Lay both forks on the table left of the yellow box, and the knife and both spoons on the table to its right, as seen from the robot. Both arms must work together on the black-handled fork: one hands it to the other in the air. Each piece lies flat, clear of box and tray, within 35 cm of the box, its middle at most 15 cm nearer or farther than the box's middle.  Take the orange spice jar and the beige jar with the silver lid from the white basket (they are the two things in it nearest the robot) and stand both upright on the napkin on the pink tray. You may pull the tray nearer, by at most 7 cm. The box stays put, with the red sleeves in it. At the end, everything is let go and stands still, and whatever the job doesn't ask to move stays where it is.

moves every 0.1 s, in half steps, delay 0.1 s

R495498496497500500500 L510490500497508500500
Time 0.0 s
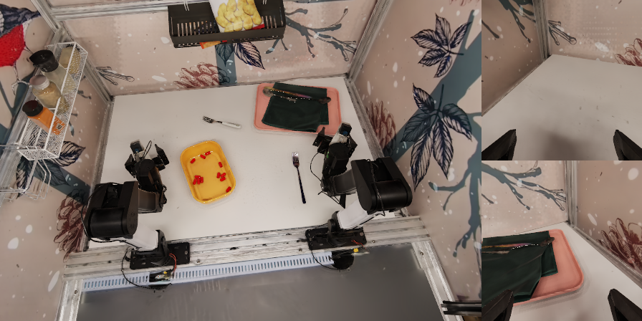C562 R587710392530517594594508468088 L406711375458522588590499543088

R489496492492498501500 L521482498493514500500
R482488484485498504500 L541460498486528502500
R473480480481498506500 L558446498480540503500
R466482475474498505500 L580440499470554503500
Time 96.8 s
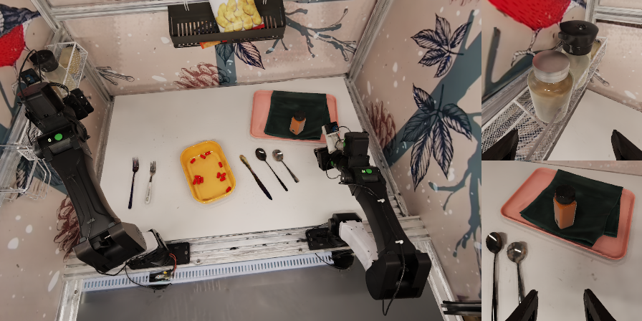C562 R568701368478565573596499529041 L372639370445538574580500560084

L487474498508514506500
L503466502510514507500
L512462501511510508500
L510462500511508508500
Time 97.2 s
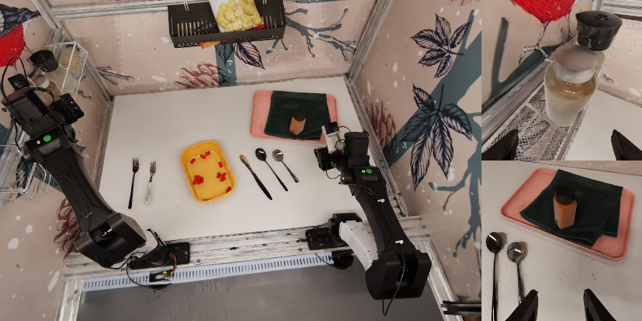C562 R568701368478565573596499529041 L367641369448540576582499557084

L508462499510504510500
L507464498508504509500
L506468495510502507500
L506472495508502506500
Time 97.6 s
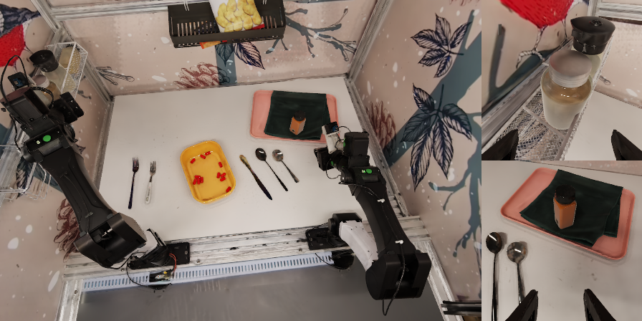C562 R568701368478565573596499529041 L367639370449538577583499555084

L505478494505500504500
L505486494
L502494497
L502502497
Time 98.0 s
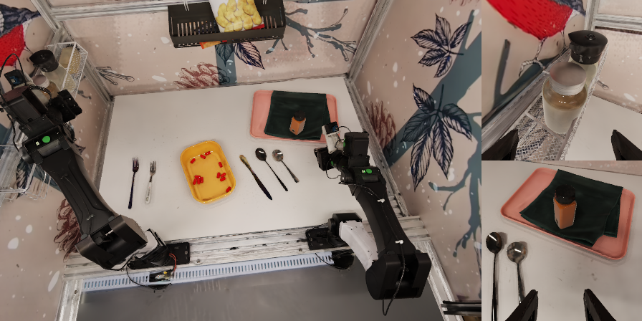C562 R568701368478565573596499529041 L368636370449534579584499555084

L500506497
L500506497
L501506498
L498506499
L498506499
L501506498
L501506498
L500504500
L500504500
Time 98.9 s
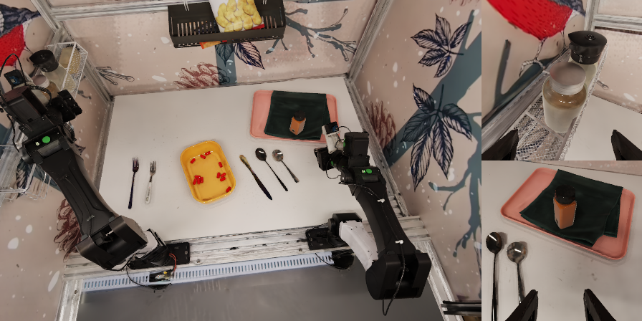C562 R568701368478565573596499529041 L368636369449534579584499555084

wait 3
L487508521
L473514540
L462518559
L451520571
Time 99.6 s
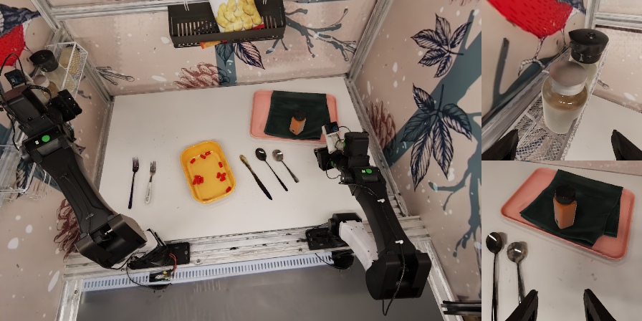C562 R568701368478565573596499529041 L367637371449535578584499555084

L455514564
L465502554505500504500
L474492543508500506500
L478488536508500506500
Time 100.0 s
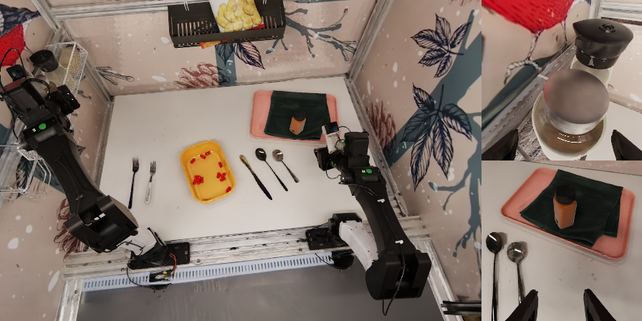C562 R568701368478565573596499529041 L361642379450538578584499555084

L481492533506500505500
L482494531
L485498524
L489498519
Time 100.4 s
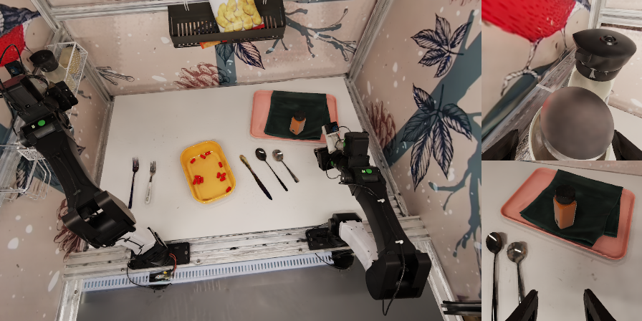C562 R568701368478565573596499529041 L359641382449536579584499554084

L491498516
L491498516
L491498516
L491498516
L493500512
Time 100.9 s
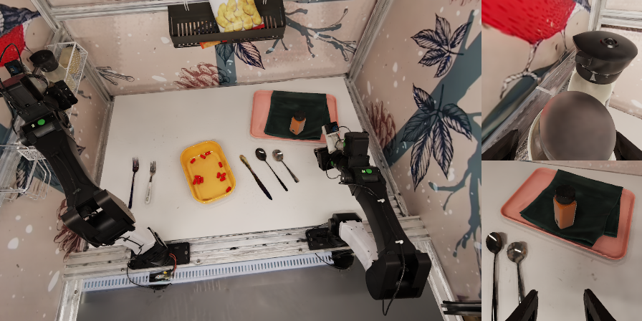C562 R568701368478565573596499529041 L358641383449535579584500554084

L494502508
L498500503
hold
hold
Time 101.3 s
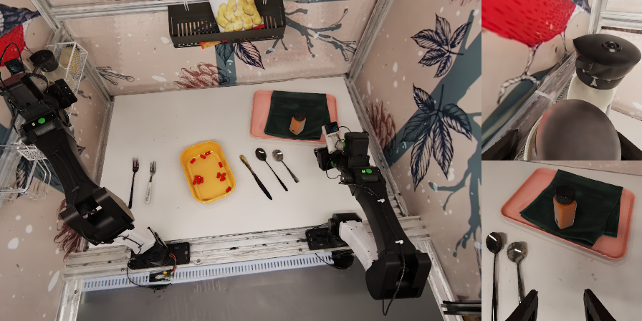C562 R568701368478565573596499529041 L358641384449534579584500554084

hold
L500502500498500499460
L500502500498500499460
L500502500498500499460
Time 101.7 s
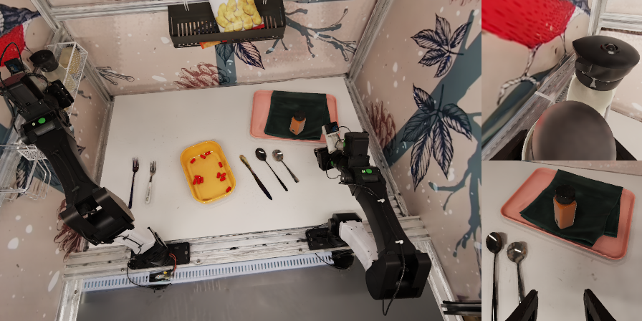C562 R568701368478565573596499529041 L358640384449534579584500555065

L501502498498500499460
L501502498498500499460
L501502498498500499460
L502484497
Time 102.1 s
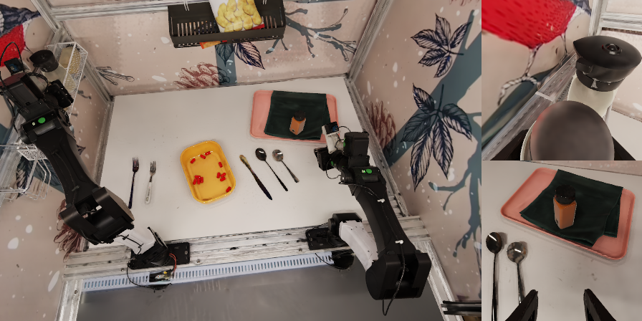C562 R568701368478565573596499529041 L357640384449534579584500555064

L504464495
L505440494
L507416488
L509398482508500506490
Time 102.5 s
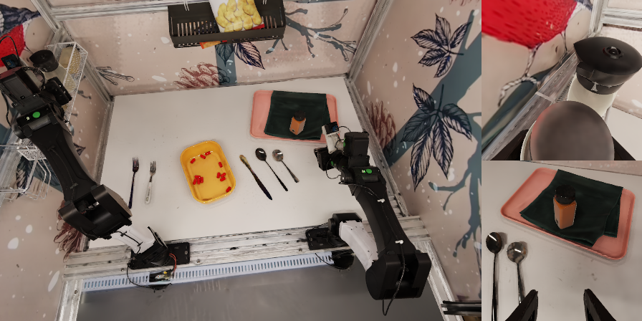C562 R568701368478565573596499529041 L357638385450539577584499555064

L509398477508500506490
L510420480506500505490
L507442483
L502472487
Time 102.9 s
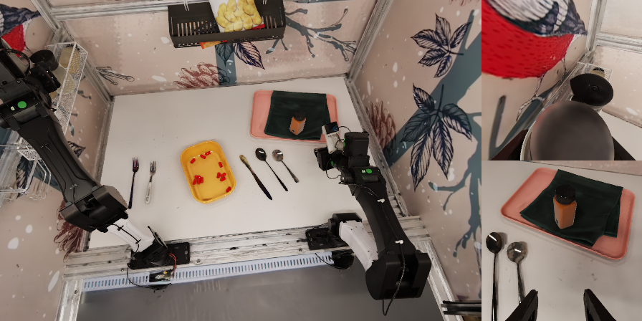C562 R568701368478565573596499529041 L359624383449535578584500555064

L499484492
L498486493
L496478495506500505490
L496470495510500507490
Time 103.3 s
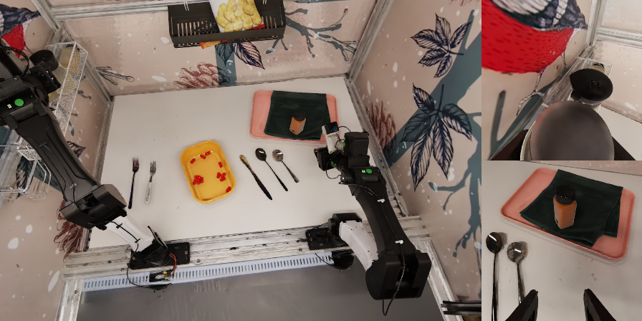C562 R568701368478565573596499529041 L359625382450540577584499555064

L496466495511500508490
L498466496511502508490
L501466498511502508490
L504470498510502507490
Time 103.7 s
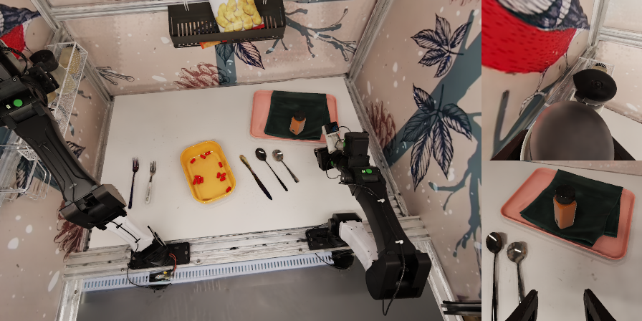C562 R568701368478565573596499529041 L358625382449539577583499556064

L506478499506502505490
L508484496
L506488495
L506490495
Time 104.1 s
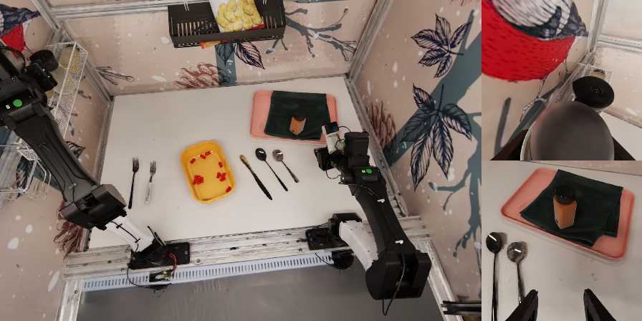C562 R568701368478565573596499529041 L358623382449535578584499555064

L506492495
L504494495
hold
hold
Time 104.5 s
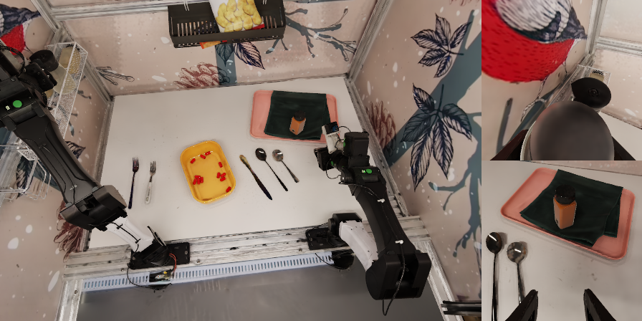C562 R568701368478565573596499529041 L359621382449534579584499555064

hold
hold
L500504500
L499506502
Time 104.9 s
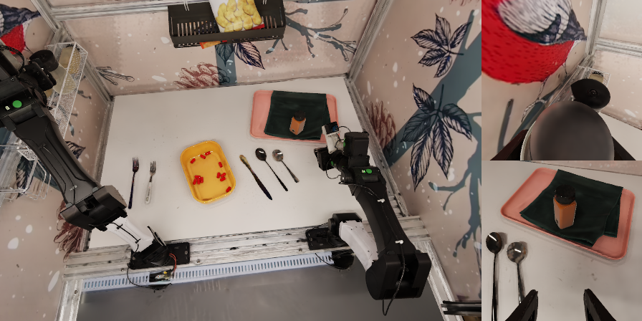C562 R568701368478565573596499529041 L359620382449534579584499555064

L499508502
L499506502
L524506505498504499490
L548504508498508499490
L591502512498516499490
L627500516498522499490
L649506517498526499490
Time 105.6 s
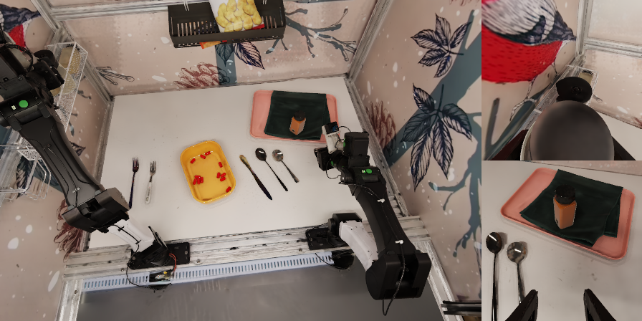C562 R568701368478565573596500529041 L368620383454533582587499549064

L652516520497526498490
L642540522494522498490
L635556529494520498490
L626574535496518499490
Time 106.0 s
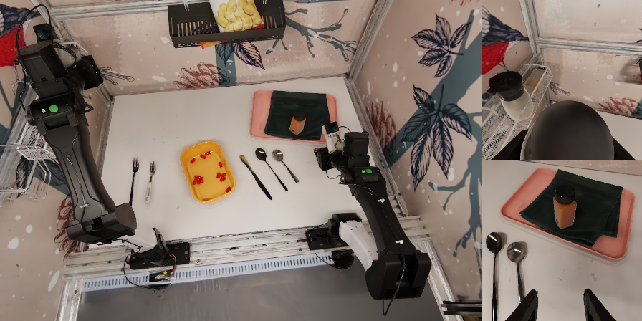C562 R568701368478565573596500529041 L397620386472533590595499530064

L622574540500518500490
L621568542504518501490
L621558542507518500490
L624552541510518500490
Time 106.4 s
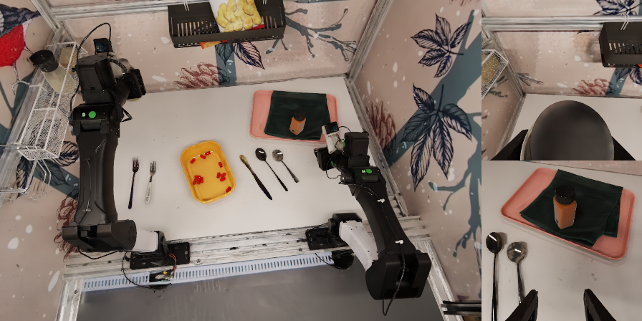C562 R568701368478565573596500529041 L421634391488539591599499513064

L624550541510518500490
L625554539510518500490
L624558541510518500490
L625570547508518499490
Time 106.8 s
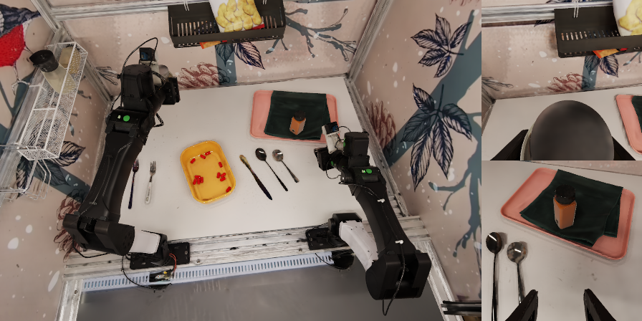C562 R568701368478565573596500529041 L445643395504537593600499496064

L627584553506518499490
L631596554503520500490
L633598553503520500490
L633596548503522500490
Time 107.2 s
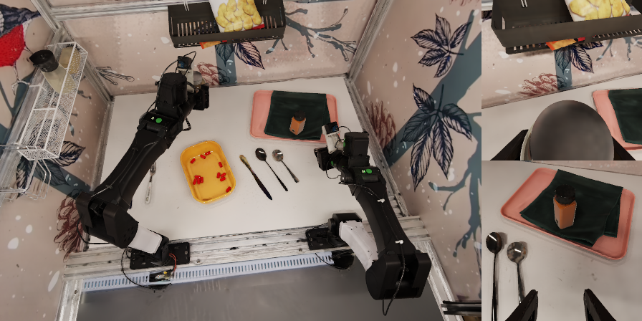C562 R568701368478565573596500529041 L467655400518536591598499481064

L633592545506522499490
L632594543506524499490
L636598541506526499490
L638604539504528498490
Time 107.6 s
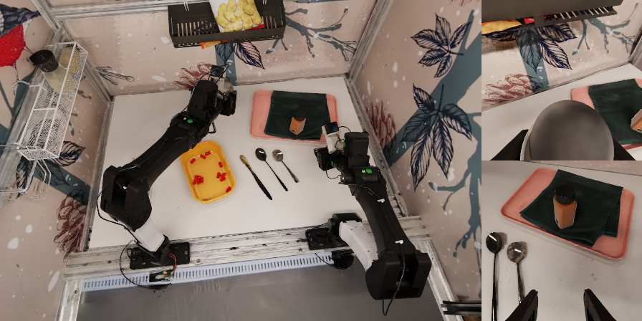C562 R568701368478565573596500529041 L488668406530536588595499468064

L642600537506530499490
L644586536507532498490
L646570538511532495490
L646564535511532495490
